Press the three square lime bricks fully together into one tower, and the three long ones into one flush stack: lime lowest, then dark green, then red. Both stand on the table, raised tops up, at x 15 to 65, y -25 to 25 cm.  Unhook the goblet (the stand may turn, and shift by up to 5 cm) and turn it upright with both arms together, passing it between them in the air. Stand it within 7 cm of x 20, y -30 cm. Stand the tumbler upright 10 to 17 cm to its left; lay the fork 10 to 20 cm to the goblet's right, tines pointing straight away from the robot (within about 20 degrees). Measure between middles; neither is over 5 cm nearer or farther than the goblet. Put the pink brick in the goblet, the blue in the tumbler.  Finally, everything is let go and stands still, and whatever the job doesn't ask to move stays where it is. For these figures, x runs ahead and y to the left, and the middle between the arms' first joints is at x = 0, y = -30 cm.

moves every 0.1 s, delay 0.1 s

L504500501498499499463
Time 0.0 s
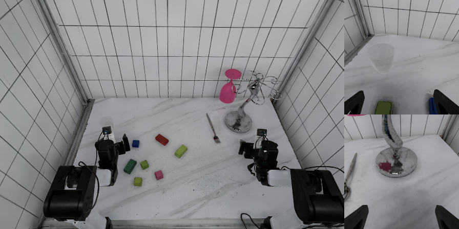C549 R596705384506543590600503491094 L432700385486533593598494517094

L508500502496497498463
L518502504491493495481
L525501507487490493500
L529501507484486491500
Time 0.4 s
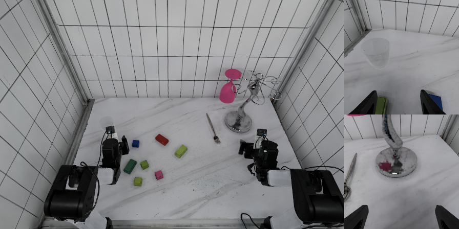C549 R596705384506543590600503491094 L437702386486539591598493518058

L527505504481483490500
L525511499477480490500
L524518497475479490500
L523525494472479491500
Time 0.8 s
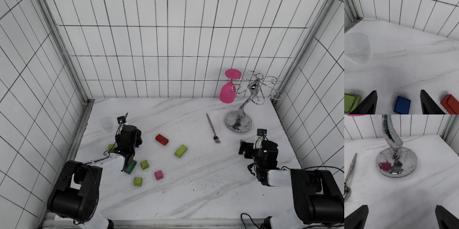C549 R596705384506543590600503491094 L452698392482555582594484531058

L522527490471480492500
L523525489472480492500
L523522488472481492500
L524520488473481493500
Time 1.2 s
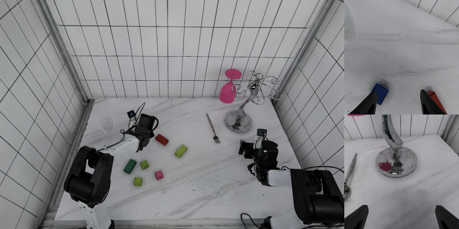C549 R596705384506543590600503491094 L464703395479574564586483548058

L525519486472481493500
L527519485472482492500
L528519483471483492500
L527518481471484492500
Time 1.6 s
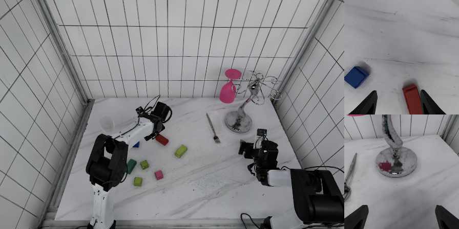C549 R596705384506543590600503491094 L474705399479586547577485562058

L527517480470484492500
L523515478472486494500
L518514476474488496500
L509513472477491499500
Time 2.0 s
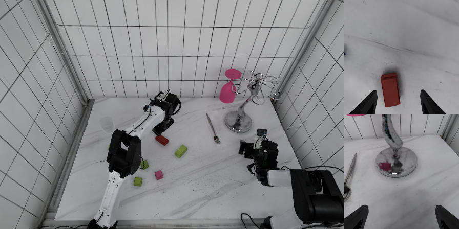C549 R596705384506543590600503491094 L487708402487596526566489574058

L503511472481493500500
L497508473485495502500
L494506477488496503500
L494505482491498503500
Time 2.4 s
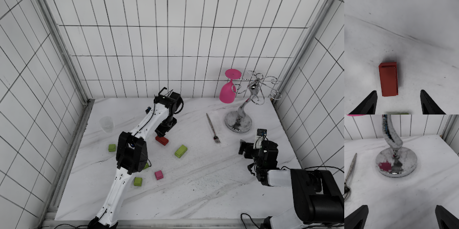C549 R596705384506543590600503491094 L489709399488598516562494578058

L495506486493498503500
L495506487493499504500
L495506488494499504500
L496505490495499503500
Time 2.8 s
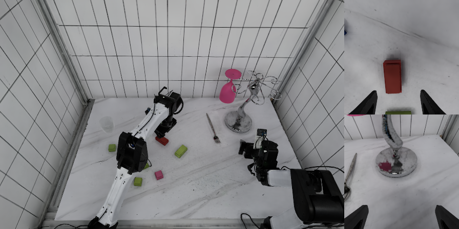C549 R596705384506543590600503491094 L489709398488598513561497579058

L496503492496500502500
L497502495
L498502497
L499502499
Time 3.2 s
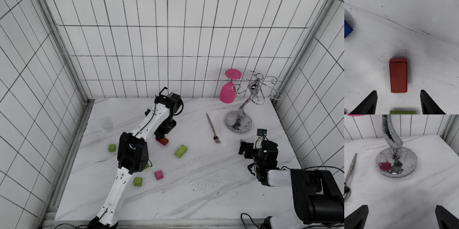C549 R596705384506543590600503491094 L488710395486599509561501579058

hold
hold
hold
hold
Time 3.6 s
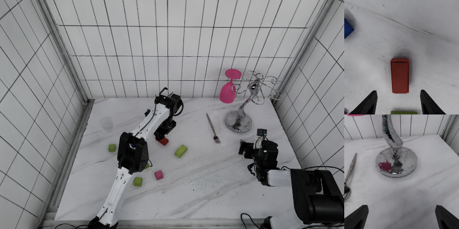C549 R596705384506543590600503491094 L488710395485599509561502579058

hold
L500502502
L501504503502500500500
L501512503
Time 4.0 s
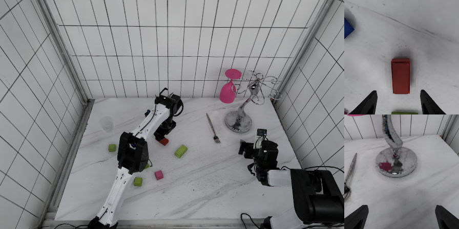C549 R596705384506543590600503491094 L488711394485599508561503579058

L501516505503500499500
L502513508504501498500
L503505512507500497500
L503498514508500497500
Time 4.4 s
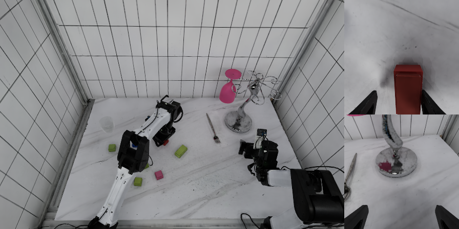C549 R596705384506543590600503491094 L487721392483598503561508579058

L503496512507501497500
L502495511506501498500
L502496509505501498500
L502496508504501499500
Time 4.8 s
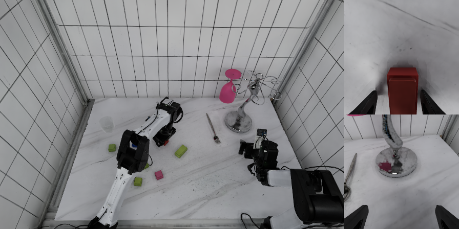C549 R596705384506543590600503491094 L488722394484599506561505579058

L501496507504501499500
L501496506503501499500
L500495505503501499500
L501495505503501499500
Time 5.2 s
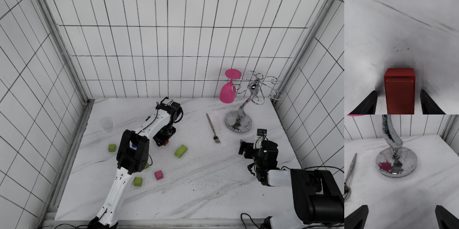C549 R596705384506543590600503491094 L488723394485599507561504579058

L500495505503501499500
L500495505
L500496504
L500496503
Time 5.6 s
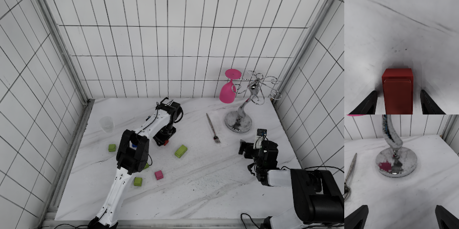C549 R596705384506543590600503491094 L488723395485599509562502579058

L499495502
L499495501
L498496500
L498496500
L499496500
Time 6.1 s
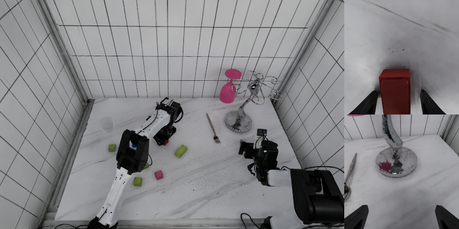C549 R596705384506543590600503491094 L488723395486599509562502578058

L499496500
L500496500
L500496500
L500497500
L500498500
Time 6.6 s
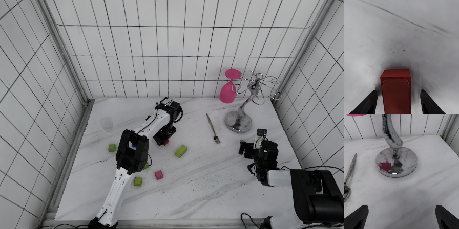C549 R596705384506543590600503491094 L488722395486599510562501579058

hold
hold
L500499500500500500460
L500499501500500500460
L501499501500500500461
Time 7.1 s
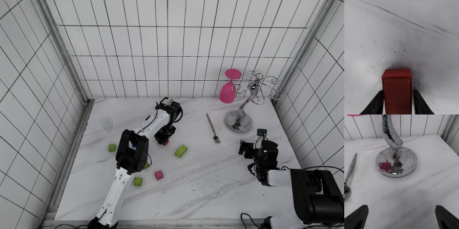C549 R596705384506543590600503491094 L488722395486599509562502579031

L501499501500500500469
L500501500500500500469
L500503499499500501469
L500495499500500500490
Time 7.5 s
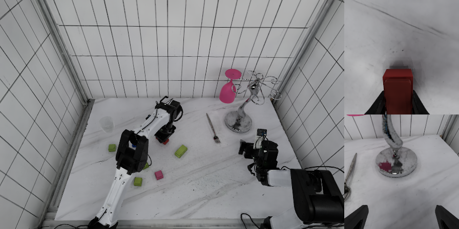C549 R596705384506543590600503491094 L488721396486598510562501579031

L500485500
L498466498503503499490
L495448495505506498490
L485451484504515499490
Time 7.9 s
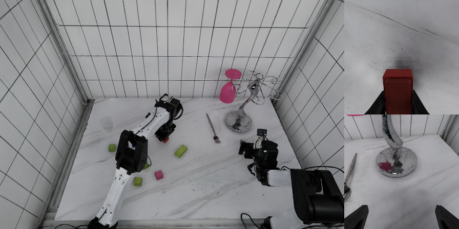C549 R596705384506543590600503491094 L488714396487598513563498578000

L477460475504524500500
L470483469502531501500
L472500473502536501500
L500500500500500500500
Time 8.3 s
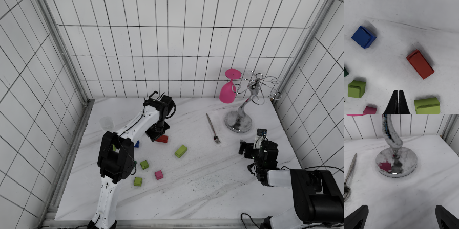C549 R596705384506543590600503491094 L477702383488598515580500561000

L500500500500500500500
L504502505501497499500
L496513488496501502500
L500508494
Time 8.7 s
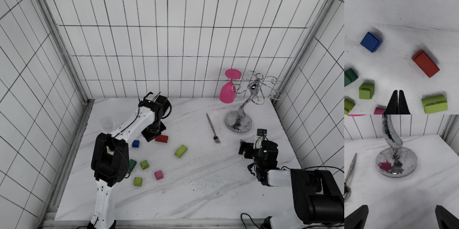C549 R596705384506543590600503491094 L476702384488598515579500561000

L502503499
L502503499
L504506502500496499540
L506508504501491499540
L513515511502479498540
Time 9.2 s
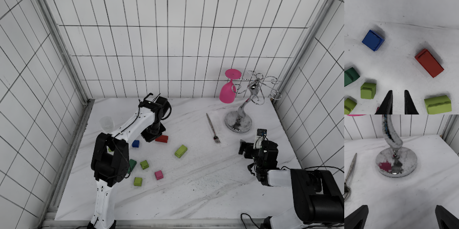C549 R596705384506543590600503491094 L476702384488598515578500562026

L520522518502468497519
L526529522502460497511
L525535520500455497500
L519533514499457498500
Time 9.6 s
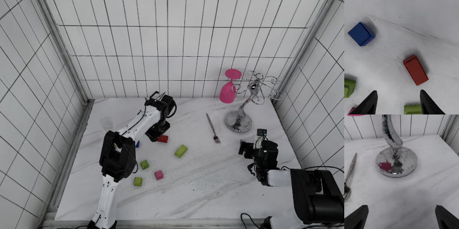C549 R596705384506543590600503491094 L483706391487598516555493583057

L514528510499461498500
L508522503498470499500
L505518499498477500500
L502516496497485501500
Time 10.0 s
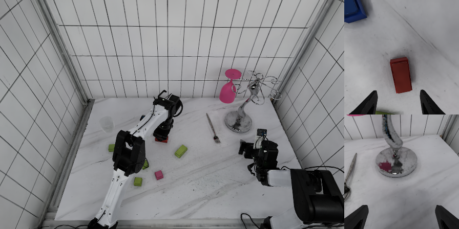C549 R596705384506543590600503491094 L488710396486598514526490596057

L501515495496491502500
L500515495496495502500
L500515495496497502500
L500515495496498502500
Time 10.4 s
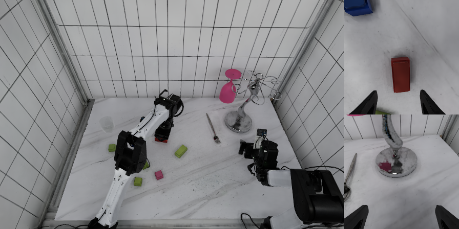C549 R596705384506543590600503491094 L488710396485598514520489597057

L500515495496498502500
L500514496496499502500
L501509498
L501502500
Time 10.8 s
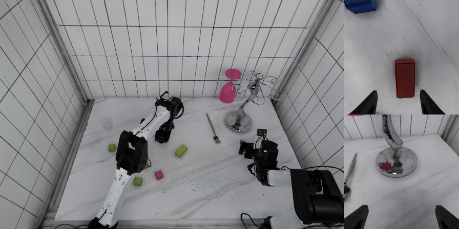C549 R596705384506543590600503491094 L488714394483598510519493598057

L500498500
L500497500
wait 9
L500499503501500499500
L500498506502500499500
L500502508
L500506510503500498500
L500510511503500498500
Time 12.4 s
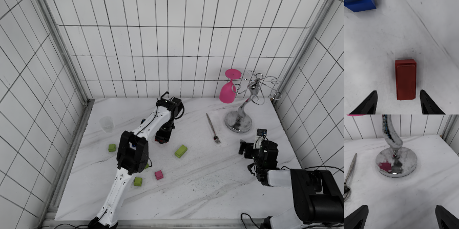C549 R596705384506543590600503491094 L488714395483598510519493598057

L500515510
L499515509
L498514508
L498510508
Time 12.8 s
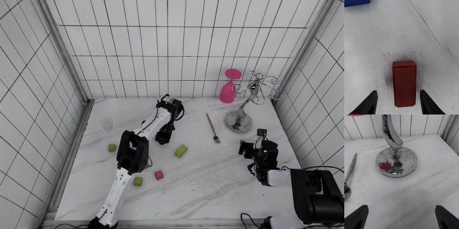C549 R596705384506543590600503491094 L488718395483598510519493598057

L498507508
L499502509
L499501507
L499501506
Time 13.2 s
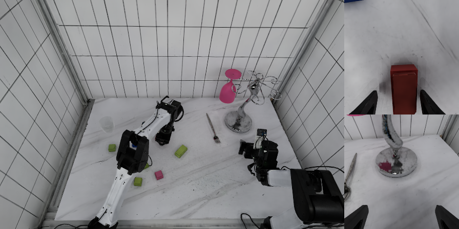C549 R596705384506543590600503491094 L488720396484598511518493598057

L499501506
L499501506
L499501505
L499501503
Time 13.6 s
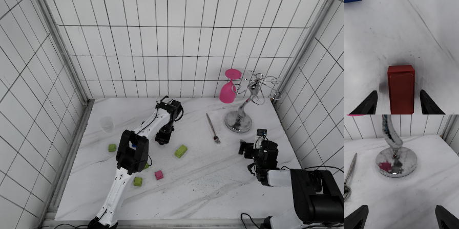C549 R596705384506543590600503491094 L488720397484598512519491598057

hold
hold
hold
hold
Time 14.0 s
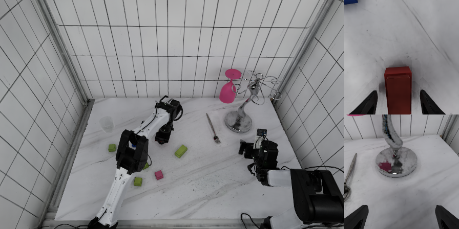C549 R596705384506543590600503491094 L488720397485598513519491598057

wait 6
L501501499499500500460
L501501499499500500460
L500501499499500500461
L500501499500500500469
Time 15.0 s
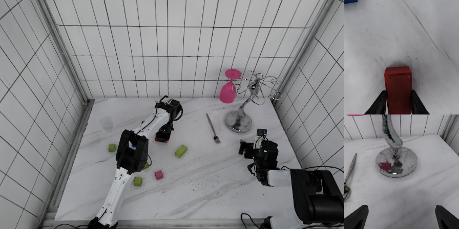C549 R596705384506543590600503491094 L488720397485598512519491598032

L500501499500500500469
L500501499500500501469
L500492500
L500483500501500500490
L498462498503504499490
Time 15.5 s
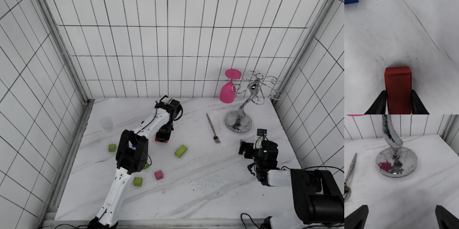C549 R596705384506543590600503491094 L488719397485598512519491598032

L495447495504508499490
L486444485505520500490
L479443477507531500490
L472460471505541501490
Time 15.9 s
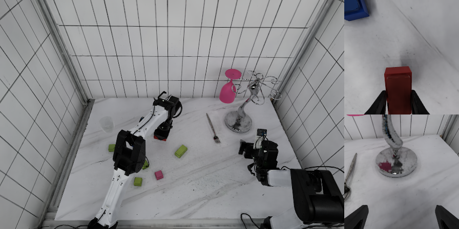C549 R596705384506543590600503491094 L485711393485598513529492595032

L472477477506547501490
L474491481505551502490
L476497480505553502490
L478493481505555502490
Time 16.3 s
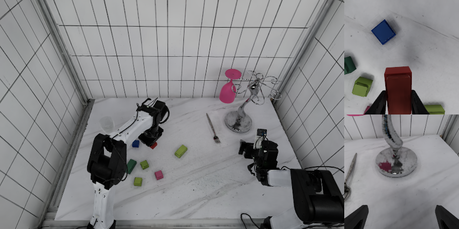C549 R596705384506543590600503491094 L472706378490598515571497571032

L478488481506556501490
L478486481507556501490
L477489479506556501490
L477491478505555502490
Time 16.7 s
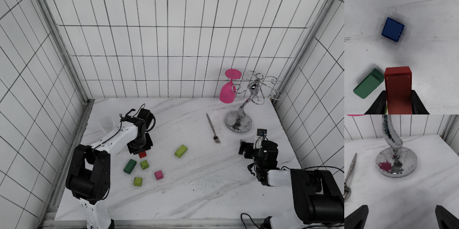C549 R596705384506543590600503491094 L463706368496599516594498533032

L477493477504555502490
L481495480503550502490
L484497483503544501490
L491498489503534500490
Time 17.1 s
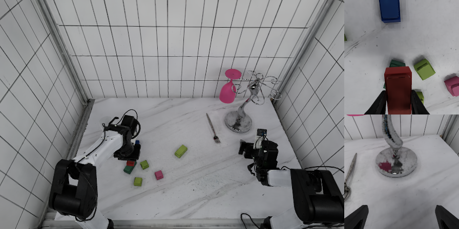C549 R596705384506543590600503491094 L453705359502599514599500487032

L495499492502526500490
L500497499503517499490
L502495502503510498490
L502495503503505498490
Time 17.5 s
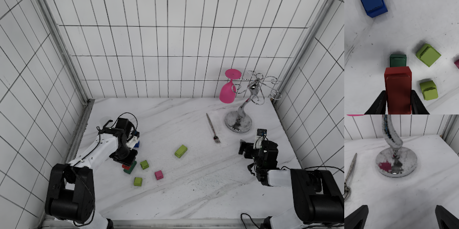C549 R596705384506543590600503491094 L451706356504599512593501462032

L502495503503503498490
L502495503504501498490
L502495503504501498490
L501495503504500499490
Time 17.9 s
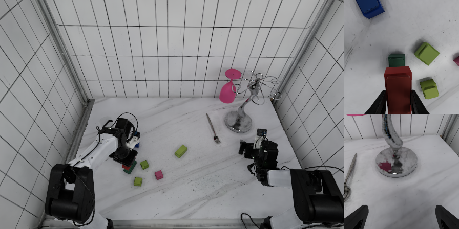C549 R596705384506543590600503491094 L451706356505599512592500461032

L501496503503500499490
L501498503
L501500502
L500500502
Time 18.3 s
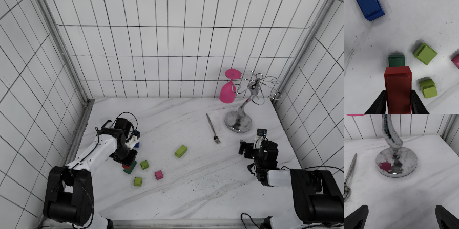C549 R596705384506543590600503491094 L451705356506599514592500460032

hold
hold
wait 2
L497501500499500497490
L494501500497501494490
